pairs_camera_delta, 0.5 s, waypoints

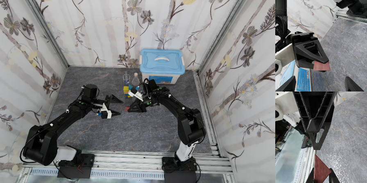R -44 105 845, -90 43 10, -8 -38 92, 19. L -102 94 824, 97 20 16, -25 90 36, 73. Camera 974, 2 -54 -84

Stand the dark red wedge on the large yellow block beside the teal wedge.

R: rotation rx=-0.2 ry=+0.4 rz=+0.1 grip=-12 | L: position x=+26 y=+4 z=+15 rotation rx=-0.7 ry=-1.4 rz=+0.2 grip=+1
